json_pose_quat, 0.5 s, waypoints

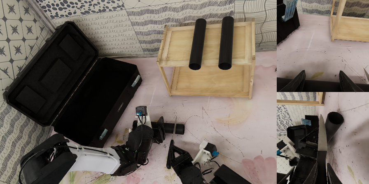R 271 -20 67, 76 61 -24, -18 -16 -97, 18. L 386 74 51, 90 -2 -43, 1 -100 7, 61. Camera 0 -205 866, 50 36 -79, 19 -93 -30
{"right": {"position": [0.271, -0.020, 0.067], "rotation": [0.555, -0.711, 0.338, -0.269], "gripper": 0.018}, "left": {"position": [0.386, 0.074, 0.051], "rotation": [0.027, 0.844, 0.025, 0.535], "gripper": 0.061}}

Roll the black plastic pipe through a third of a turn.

{"right": {"position": [0.320, -0.014, 0.051], "rotation": [0.535, -0.702, 0.371, -0.288], "gripper": 0.000}, "left": {"position": [0.372, 0.078, 0.026], "rotation": [0.017, 0.867, 0.005, 0.497], "gripper": 0.060}}
